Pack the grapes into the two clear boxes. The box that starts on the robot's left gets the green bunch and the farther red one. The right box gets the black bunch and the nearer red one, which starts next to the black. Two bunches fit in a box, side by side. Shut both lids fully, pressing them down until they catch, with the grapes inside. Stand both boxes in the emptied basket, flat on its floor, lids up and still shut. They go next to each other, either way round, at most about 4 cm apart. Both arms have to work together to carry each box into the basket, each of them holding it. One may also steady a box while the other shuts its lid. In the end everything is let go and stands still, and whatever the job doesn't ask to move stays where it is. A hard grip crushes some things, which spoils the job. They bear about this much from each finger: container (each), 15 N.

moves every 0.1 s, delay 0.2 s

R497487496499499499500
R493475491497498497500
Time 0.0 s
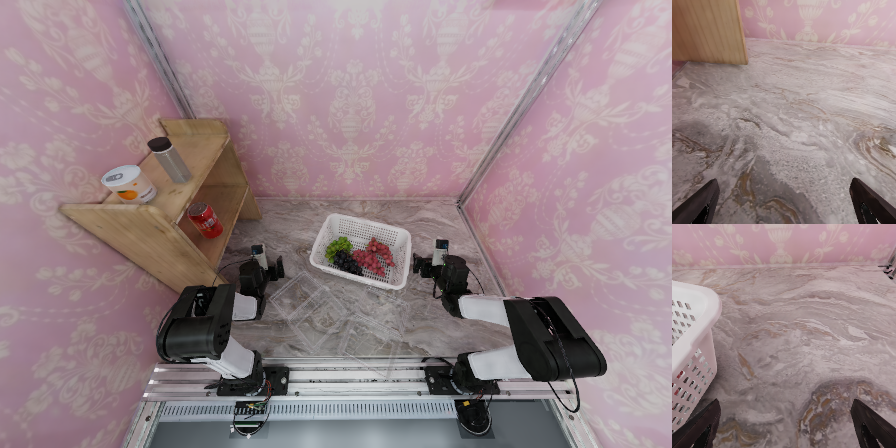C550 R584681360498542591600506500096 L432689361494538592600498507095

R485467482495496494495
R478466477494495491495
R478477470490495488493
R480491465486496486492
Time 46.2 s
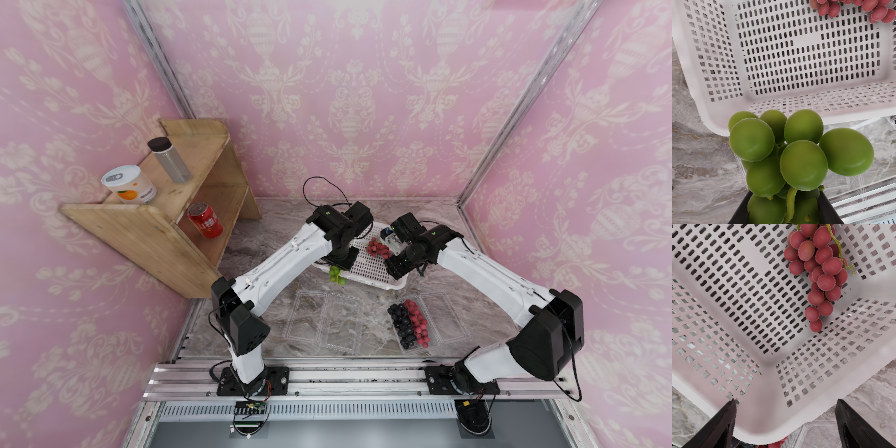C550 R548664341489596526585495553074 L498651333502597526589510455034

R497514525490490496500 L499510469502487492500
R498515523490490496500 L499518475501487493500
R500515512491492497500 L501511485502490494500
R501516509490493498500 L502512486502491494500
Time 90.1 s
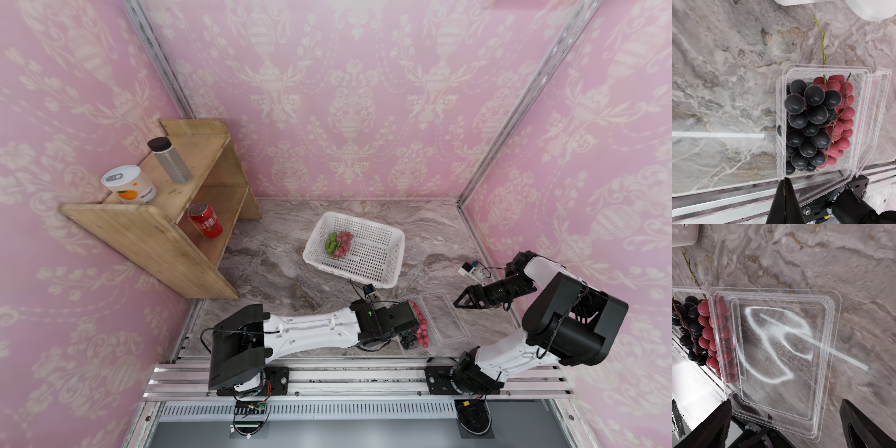C550 R602681314440580496578560517079 L539678295537588529588456521000

R495495493497499503500 L498503499
R497497495 L497502499
R499498498 L498501500
hold
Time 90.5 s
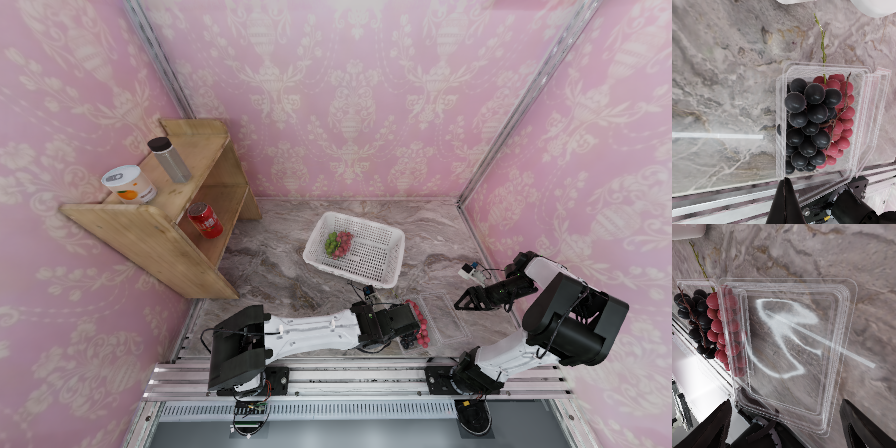C550 R600679312437577493576563516079 L539679295537588529587456521000

L500498500
L500498500
hold
L500498500
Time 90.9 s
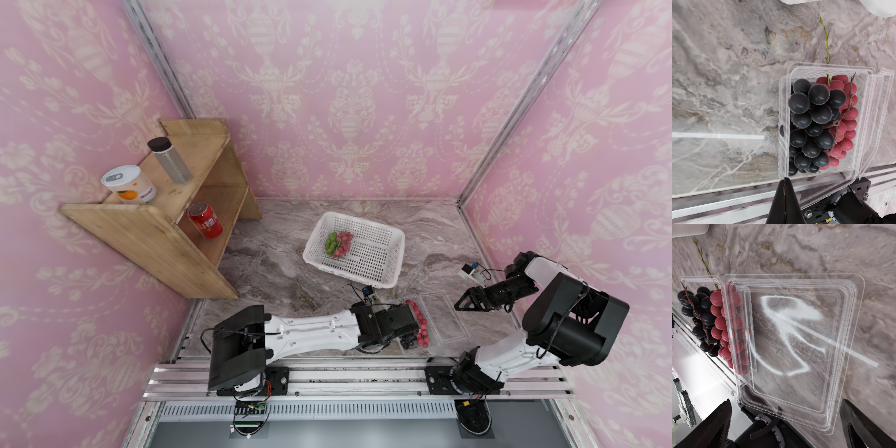C550 R600679311437577493576564516079 L539680295537588529588457521000

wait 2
L500498500
R500510502 L501512502
R500519502 L501527505500501500500
R500529502500501499500 L501541505
R500534504 L503548504
R501527506502502498500 L505538504
R502521507502502498500 L508522505
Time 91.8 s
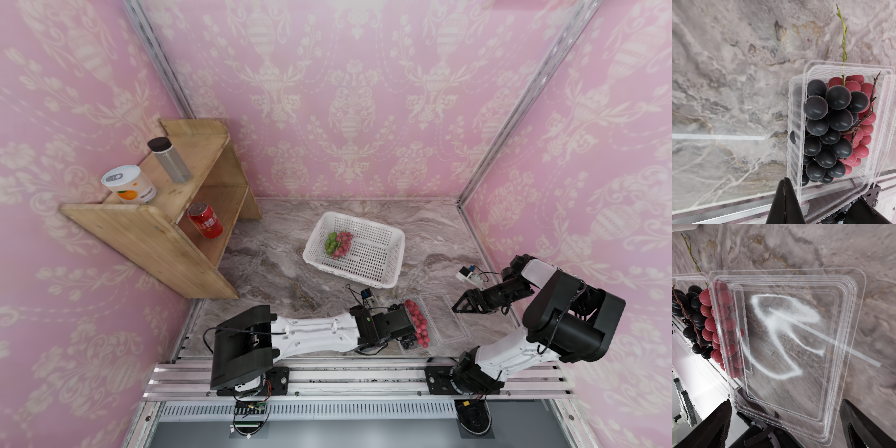C550 R600684310436576491575565515079 L538687295536588529588457521000

R502516506502502498500 L511507505501502497500
R495510503 L509503504
R488506501 L505505504
R485501500 L502506503
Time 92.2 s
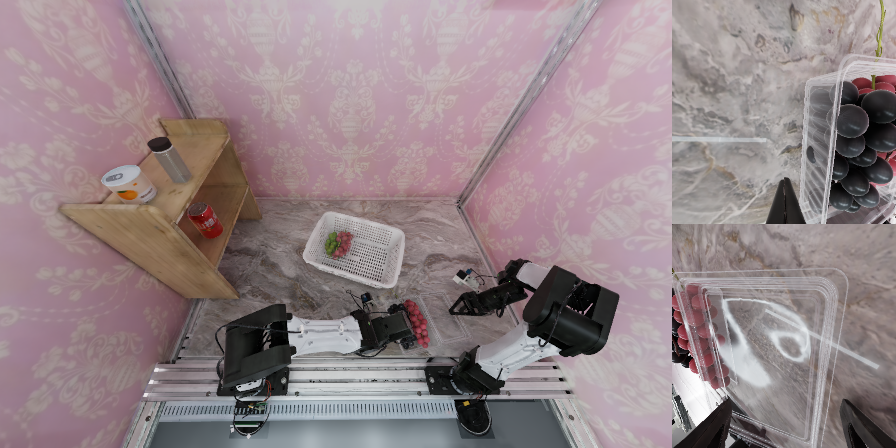C550 R600690311437577492576564515079 L540693295538588530587455520000

R482500500 L501507503
R486493501 L501507503
R491486503503502500500 L501507503
R494472505503502500500 L500506502
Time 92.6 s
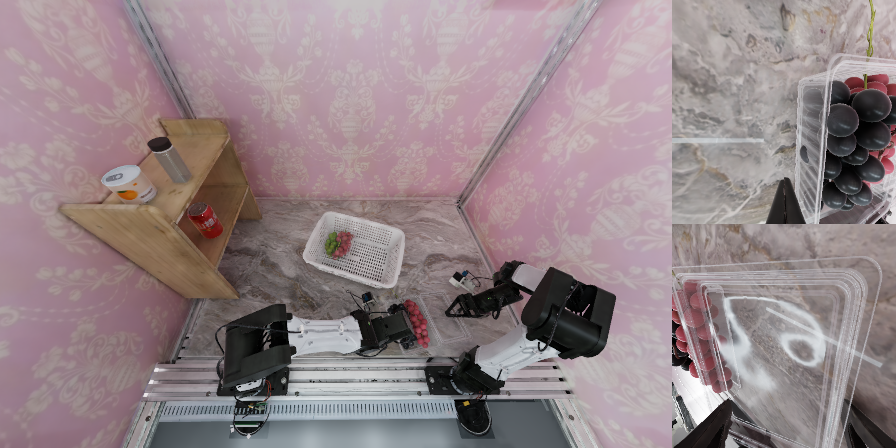C550 R596690309437577491576564514079 L540693296538587530587455520000

R494460504502502501500 L501502501
R493480504 L502499500
R490506501 L502499499
R488519499500502503500 L502499500
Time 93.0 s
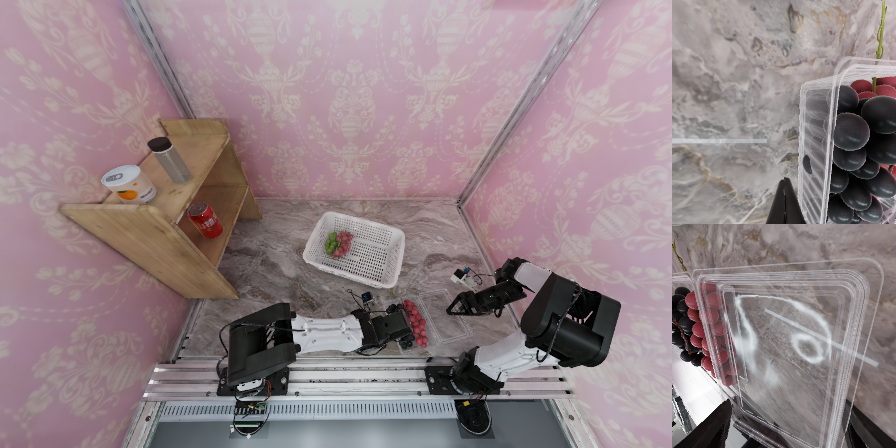C550 R597685310439579493577562515079 L539695296537588529588457519000

R483515500
R479506503503502501500
R482486505504502500500
R487469506504502500500
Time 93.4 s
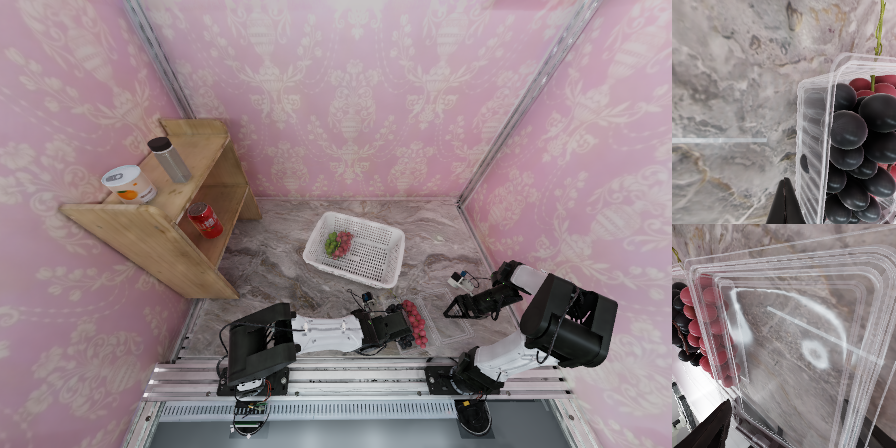C550 R593688308437577490576563514079 L540695296537588529588456519000

R489455506505503501500
R486449504503503503500
R482447499502503504500
R483460497500503505500
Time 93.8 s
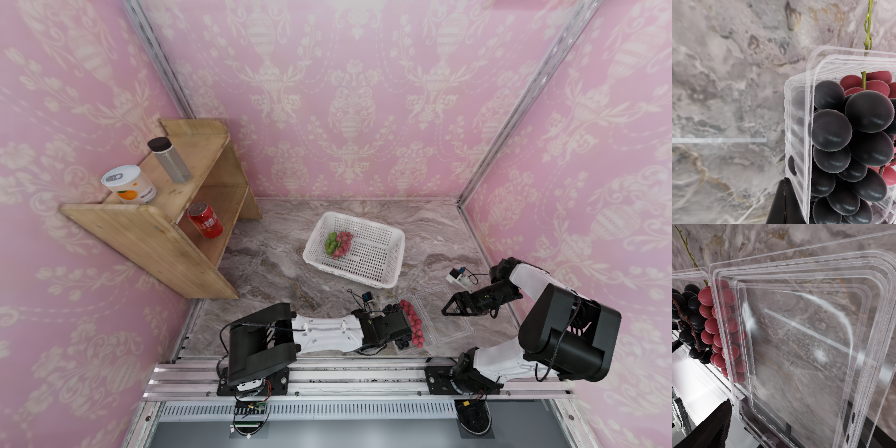C550 R591679309440580494578560517079 L540695296537588529588456519000

R478462493507502506500
R474462491514502507500
R476467493515502506500
R469469493512501506495
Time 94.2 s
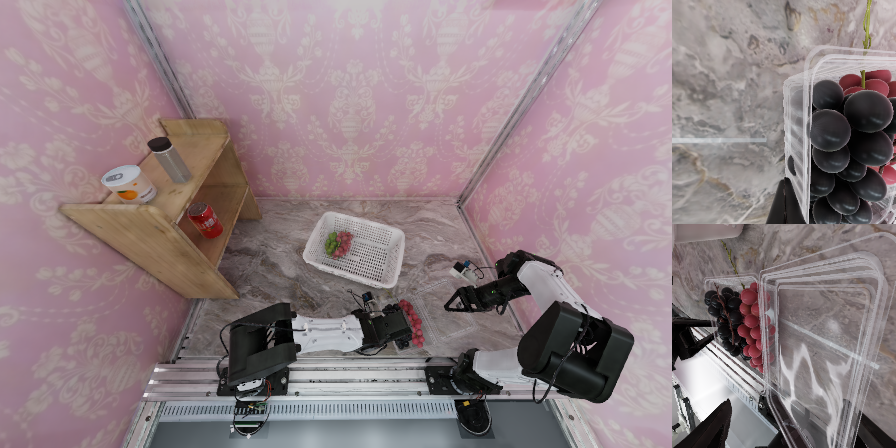C550 R588670308439579498578560518080 L540695296537588529588456519000

R464473493508501507495
R460473493507502507500
R459478493501505504494 L498499499
R460485495495506501495 L496498499
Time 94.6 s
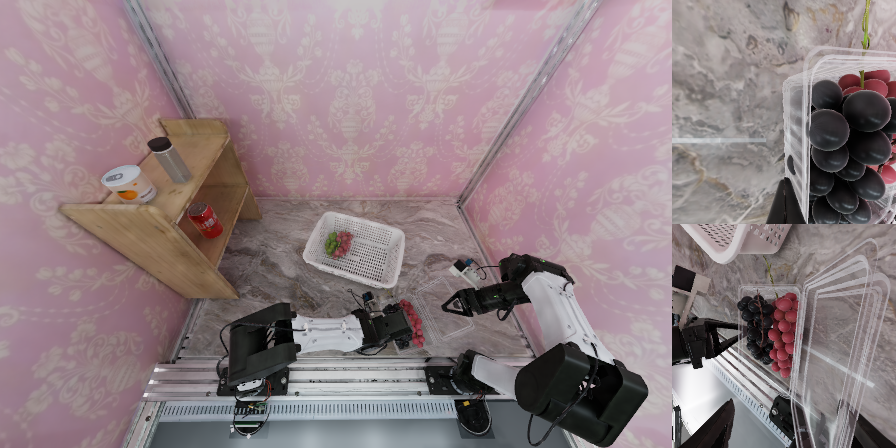C550 R581661305438578507577558527075 L540695296538588529588456519000

R461491497490507499494 L494497498
R464493502490510497494 L492496498
R465500504495512494494 L486490496
R464506505501512493494 L480485495
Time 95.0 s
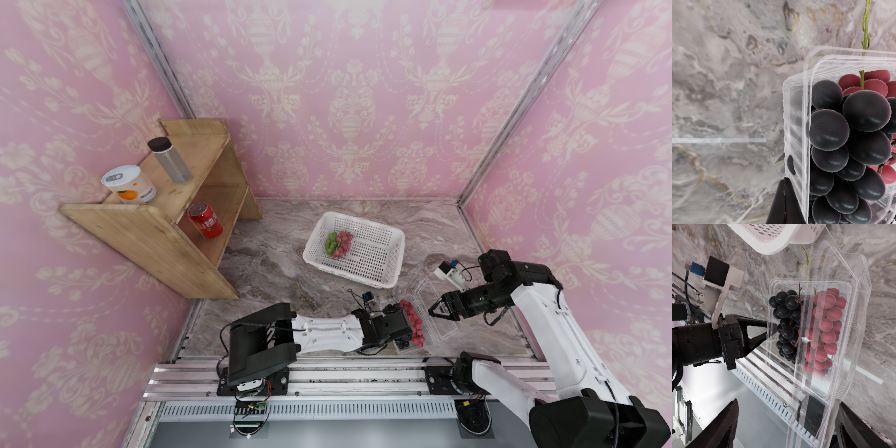C550 R568657301439579500577559526068 L540695296538588529588456519000

R463512506505513493494 L474479494
R475510510505513496494 L477484495
R478516515508514497494 L482492496
R477522517510513498494 L485501496499500503500
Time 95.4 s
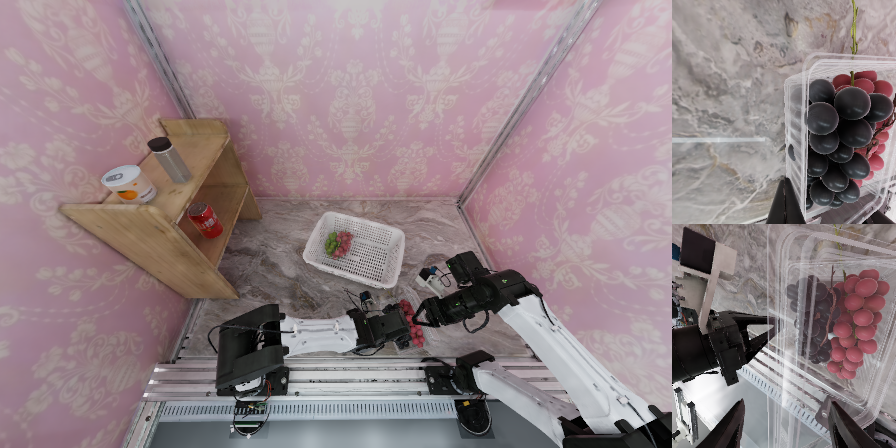C550 R556660296447585496582553522060 L537690295539587530587454519000

R472527512512510498494 L486504496499500504500
R473527515513510499494 L487503496499500503500
R475526519514510501494 L489502497499500503500
R478525521514510503494 L491501497
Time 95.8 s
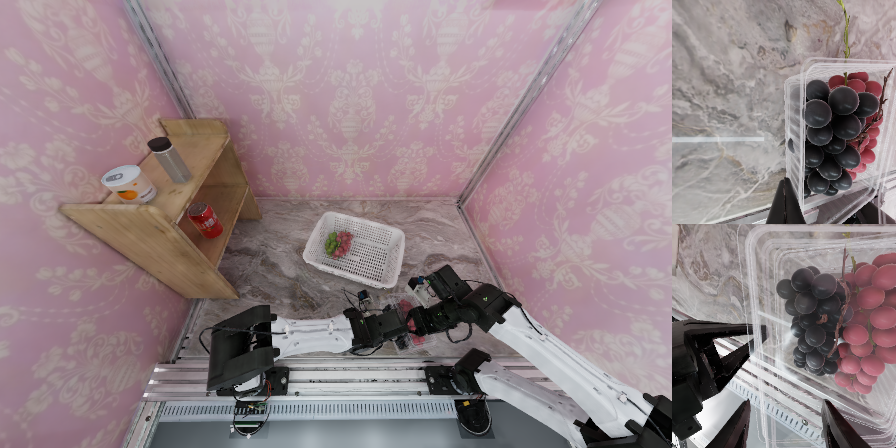C550 R551670293455589499587545519051 L536689295539587530587454519000

R480523521513508504494 L495498498
R483516520511507505494 L498498499
R488515517509505504494
R494513512506504502494
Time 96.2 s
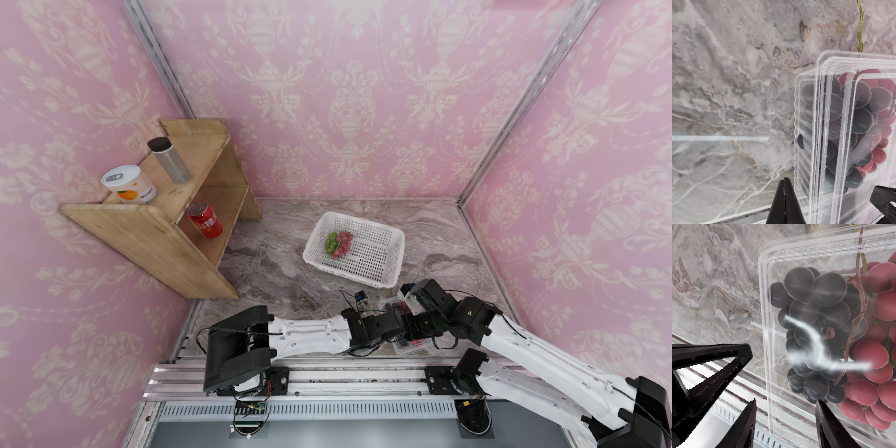C550 R546678294456589508589542519043 L534689295537588529588457519000

R498513508504503500494
R501506505503503498494 L504489498503498497500
R502499503502503497494 L507478495505497495500
R507492506502503498504 L511475494509495492514
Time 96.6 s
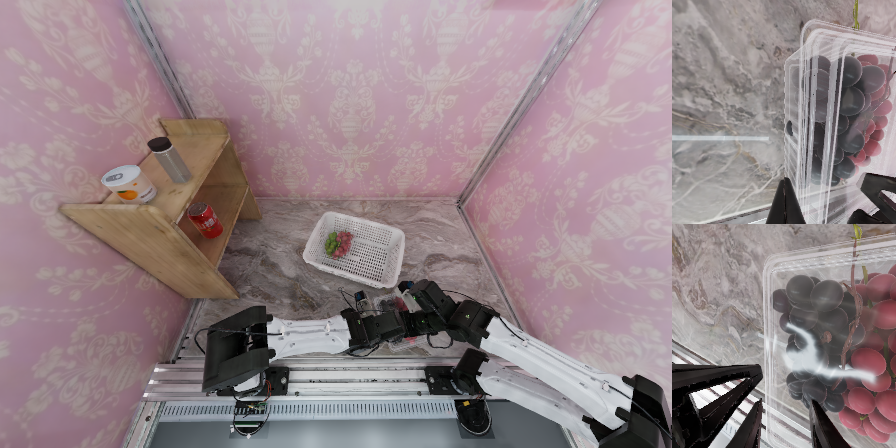C550 R543679297451586513587546519034 L533689295537588529588457519000

R511485509502503499505 L515476492512493490513
R519485513503503499528 L515483495512493490528
R522483518506502502524 L513488499510492490520
R522481520508500504537 L510489503509493491531
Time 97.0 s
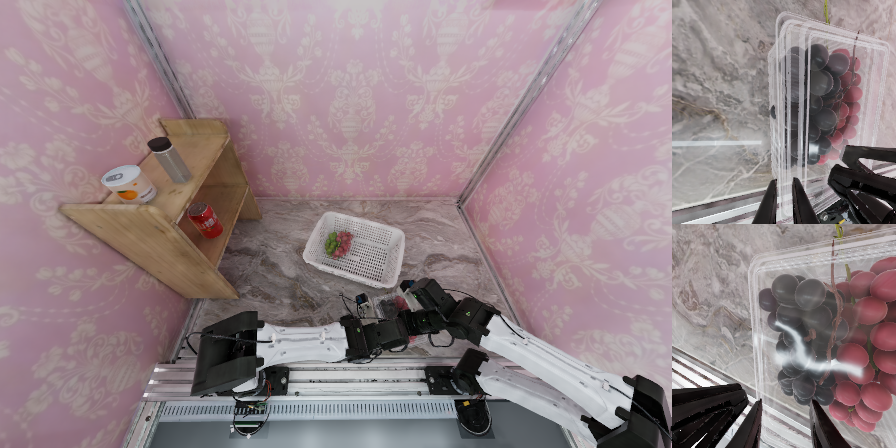C550 R547678298456589513589542515046 L536683291542583536585450517022

R519482519508498504525 L510488503508493492521
R513481517508496504514 L511486502507495492511
R505484512508494504500 L509488501505496493500
R501488512508494505505 L508490502504497494511
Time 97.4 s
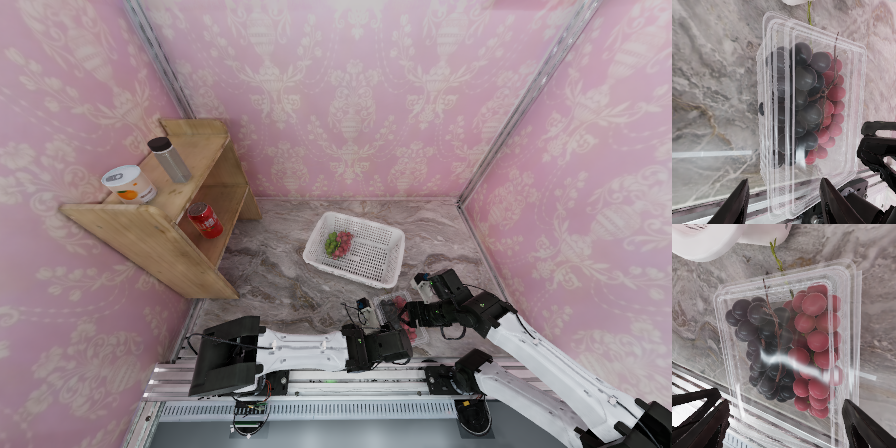C550 R556676303457589517590542510083 L537683291543579543582445518052

R500492513508495505500 L507491502504497495511
R500494514508497505500 L506492501503497495506
R499496513507497505500 L506492500503498495500
R499497513507497505500 L506492500503498496500
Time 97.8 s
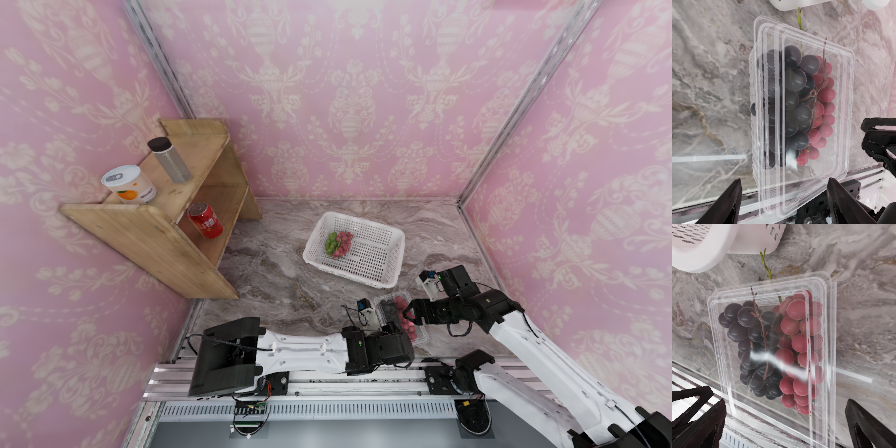C550 R559675305456588518590542513087 L538681291545577545580443518062

R500499513507497504500 L505493500503498496500
R500499513507498504500 L504494500502498497500
R498498513507498504500 L504494500502499497500
R496497512507498504500 L503495500502499497500
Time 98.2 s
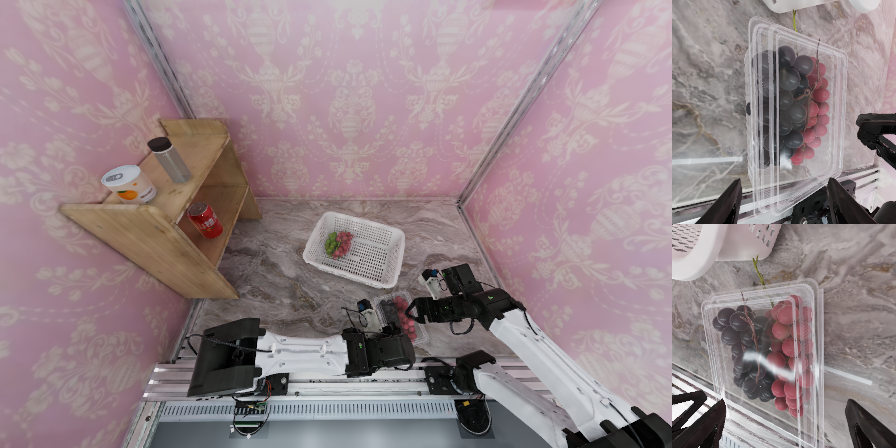C550 R562676306455588518589543513087 L539680291546575547579441518062

R494496511507498504500 L503495500502499497500
R494495511507498504500 L503496500
R494494511507498504500 L503497500
R494494511507499504500 L502498501
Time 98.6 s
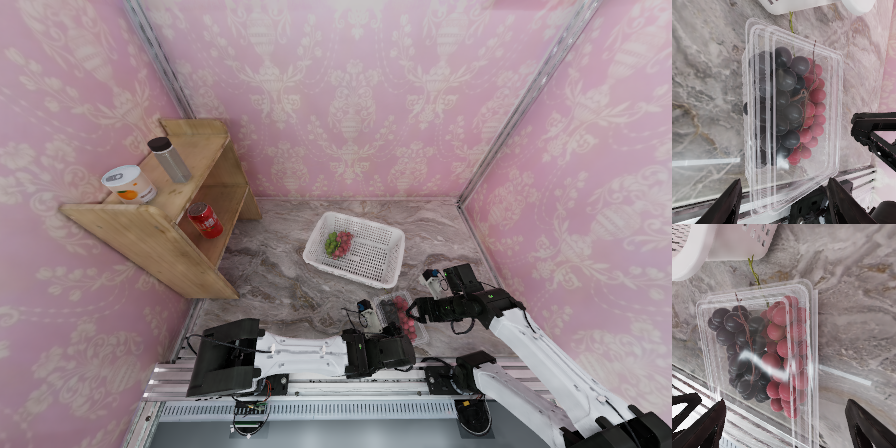C550 R562676306455587518589543514087 L540680291547574548578440518062

R495495510506499503500
R496496508505499502500
R498497505504500502500
R499498503
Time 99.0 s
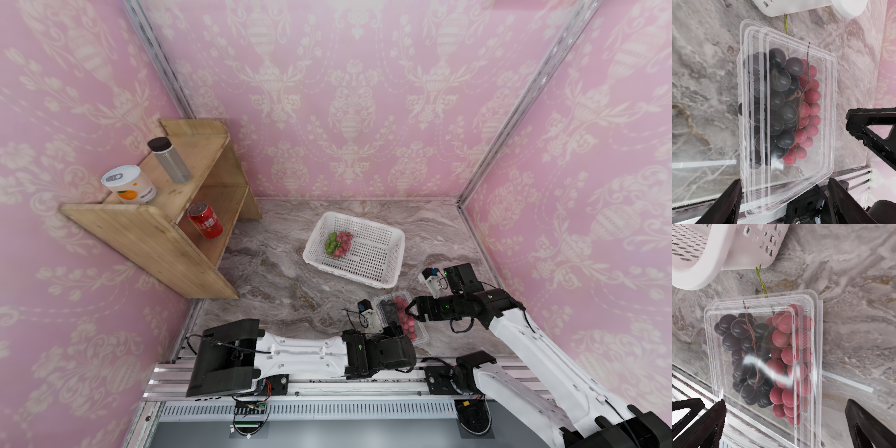C550 R561676308452585521588545516087 L540679291547573549577438518062

hold
hold
hold
hold
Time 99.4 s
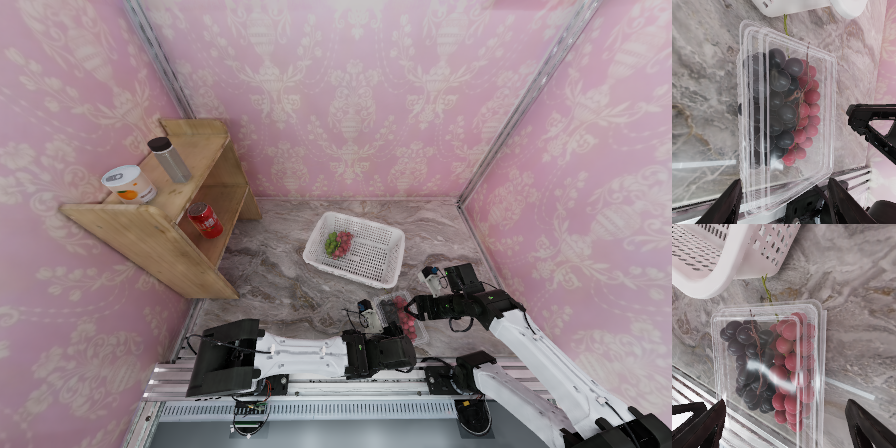C550 R561675309451584523587546518087 L540679291547573549577438518062

R492500507 L502501511
R483500516 L504501522
R480509519 L505510524
R482515522 L506520522
R490519519503503499500 L507530511499503502500
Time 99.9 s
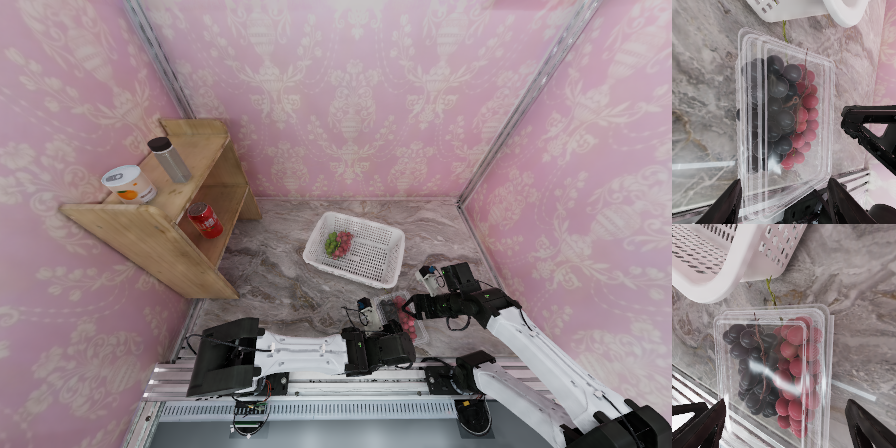C550 R558676310451584521587546518087 L540679294547572550576438519062

R496526513502503499500 L504539503498504503500
R497521506501503498495 L505530501498503503495
R494512505502502498495 L507519502499503502495
R493503505502502498495 L508510504499502501495
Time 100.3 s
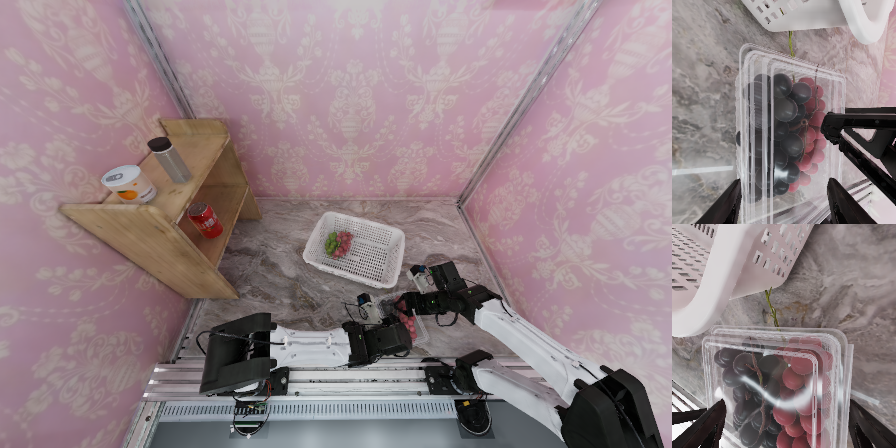C550 R555684313450584520587547518086 L541686298547573550576438519061

R496502504501502498495 L507507504499502501495
R500504502500503498495 L506506505499502501495
R500504500500502498495 L506506505499502501495
R499502497499502499495 L507503505499502501495
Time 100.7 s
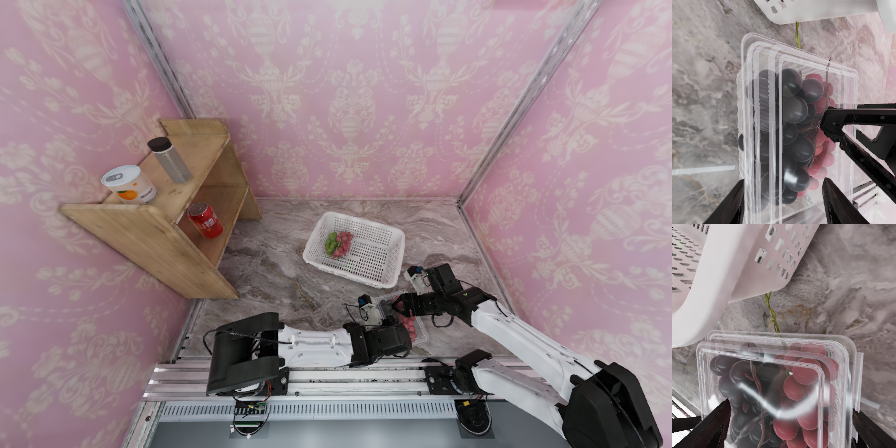C550 R553684314450584522587546519080 L542687298547573550576438519055

R498499495499501499495 L508501505500501501495
R498492489499501499495 L510493500500501500495
R499485483498500500495 L512485495500501500495
R501473478497500500495 L514471490
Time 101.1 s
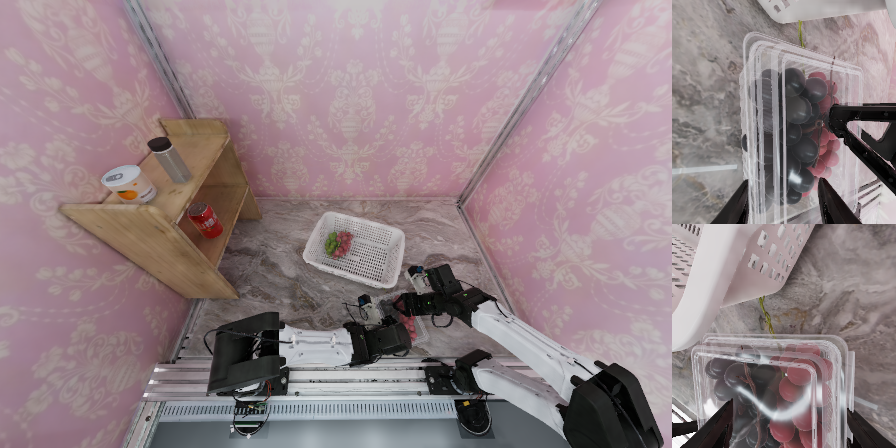C550 R554684315452584525588544519073 L541688298546574549578440519048

R501464476496500501500 L515458488500500497500
R497448481496499502500 L511443493501499496500
R494437485496499503500 L508431498501499496500
R493435488495499503500 L507429502501499496500
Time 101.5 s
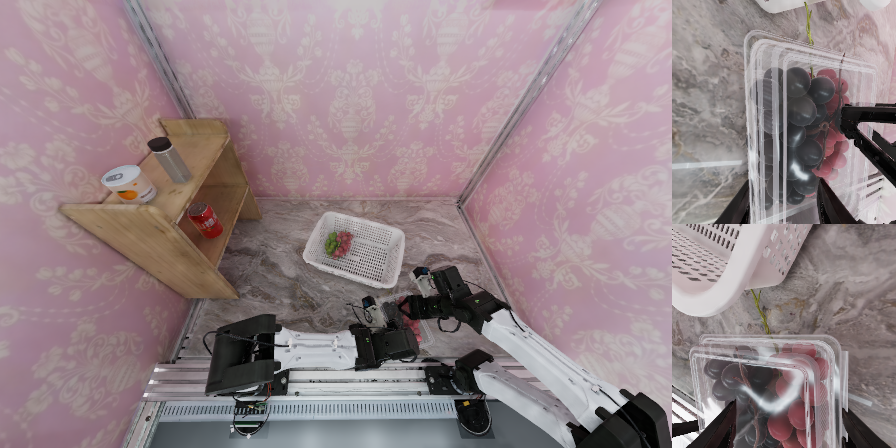C550 R556675310455585527589542518069 L543680294545576548579442518046

R493440487494498503500 L506433502501500497500
R493457485492498502500 L506448501
R493471484491498502500 L506461501
R493486485492498502500 L506475502
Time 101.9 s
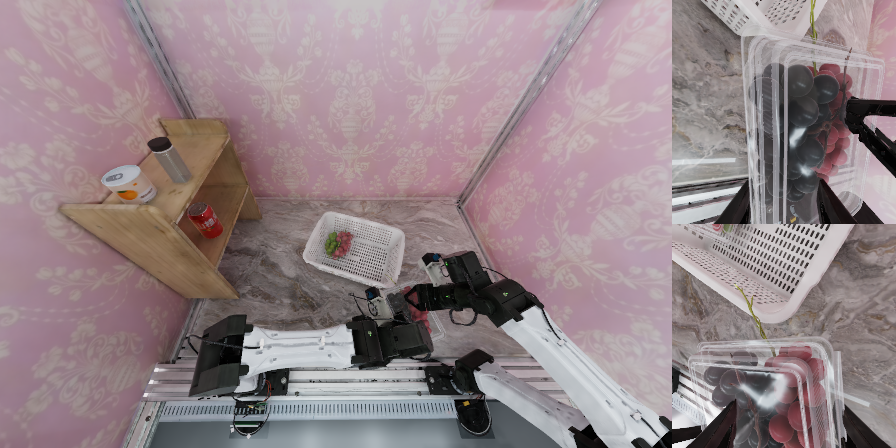C550 R556654312454584530589542519069 L544661294545575549578441518046

R493493486493498503500 L506483502500500497500
R493497487493498503500 L507487503500500496500
R493497488494498503500 L508488503501500496500
R493497489494498503500 L508488504501500496500
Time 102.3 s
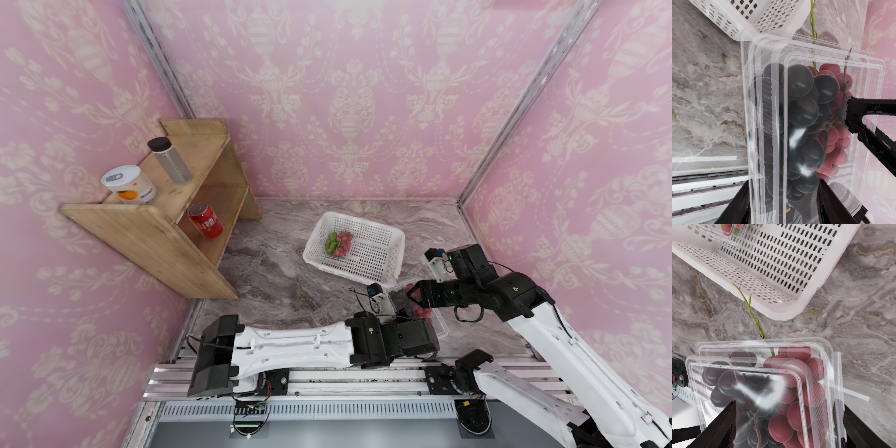C550 R556652311455584528589542518069 L544658293544576548579442518046

R493497490495498503500 L508488504501500496500
R493497490495497503500 L508489504501500496500
R493498491495497502500 L508490505501500496500
R494499492496497502500 L508492505502500495500
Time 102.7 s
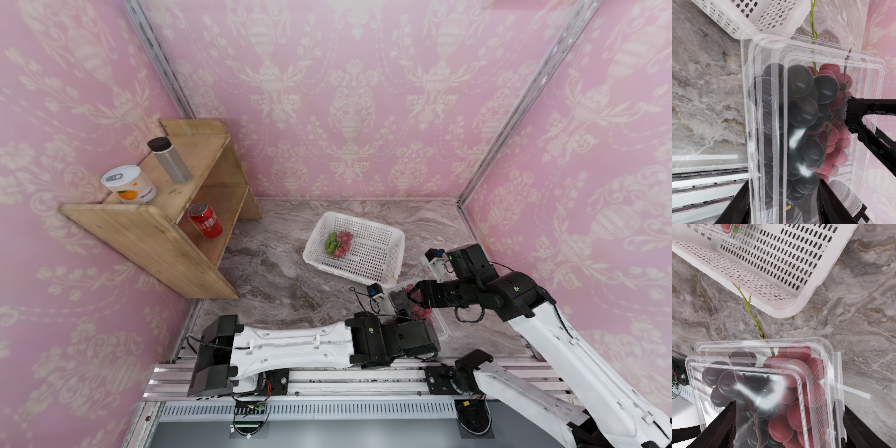C550 R556651310455585528589542517069 L543657292544576547580442518046

R494500492496497503500 L508492505502499495500
R494500492497498503500 L509493505502499495500
R494500493497498503500 L509493505502499495500
R494500493497498503500 L509493505502499495500
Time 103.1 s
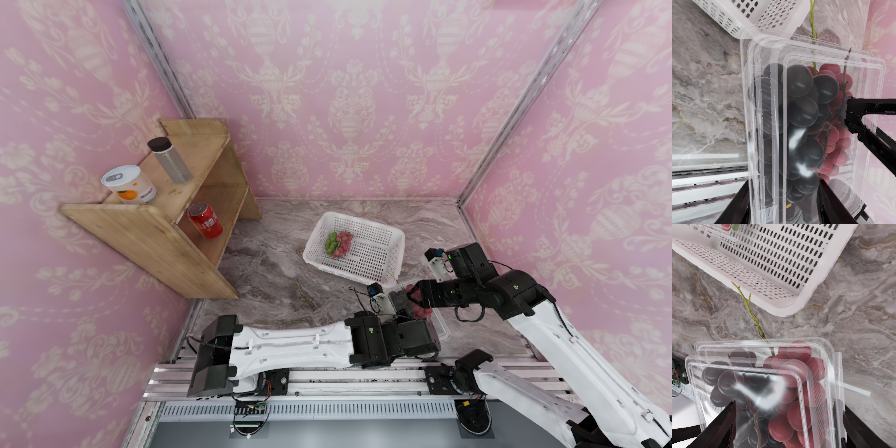C550 R555651310455585526589542516069 L543656292544577547580443518046

R494500493497498503500 L509493505502499495500
R494500493497498503500 L509493505502499495500
R494500493497498503500 L509493505502499495500
R494500493497498503500 L509493506502499495500
R494500493497498503500 L509493506502499495500
R494500493497498503500 L509493505502499495500
R491499506497501503500 L504492519502503495500
R487499518497504502500 L499492533502506495500
R487498519498504503500 L499492533502506495500
R487498524499506502500 L498493538504508494500
R489499526499507502500 L500494541504509493500
R487498533500509501500 L497493548504511493500
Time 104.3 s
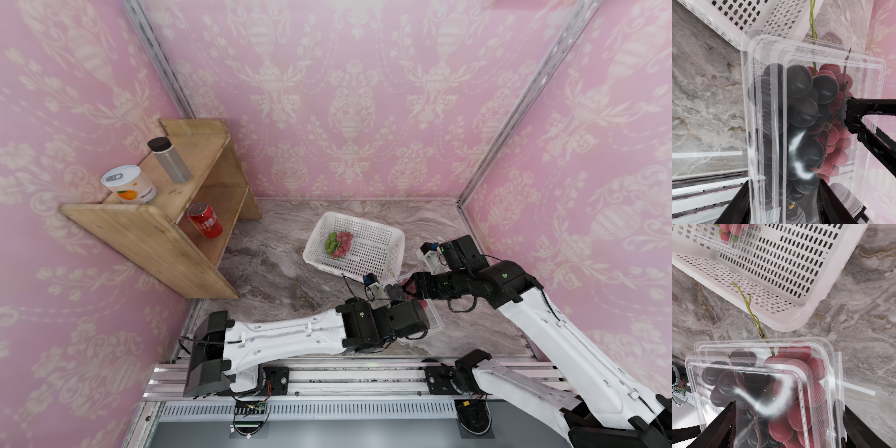C550 R553651316456585527590543511069 L540656299545578543581444516046

R488498526500507501500 L500493540504509493500
R488497525500507501500 L501492539505510493500
R488497526500508501500 L501493540505511493500
R485496534500509501500 L499492546505512492500
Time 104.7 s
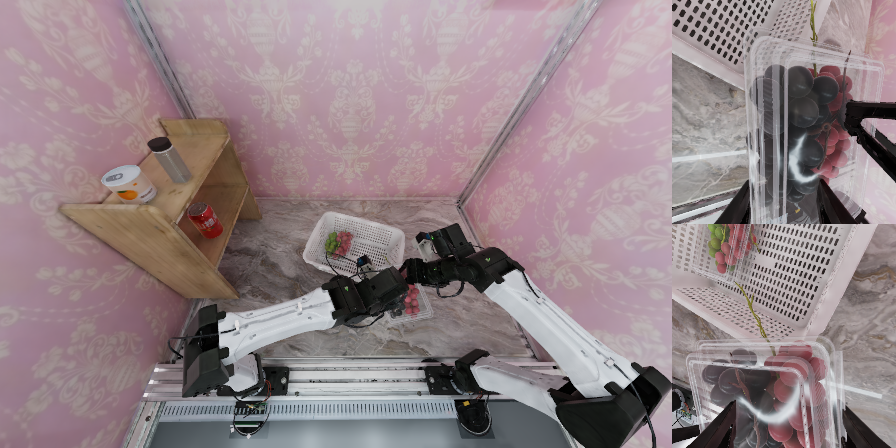C550 R550651326459586530591542503069 L535656310549579538582444510046

R487496528501507502500 L502493536505510492500
R487494533504508502500 L507493531504513492500
R489494537505509501500 L510494529502516492500
R487494545505511500500 L509495534501518492500
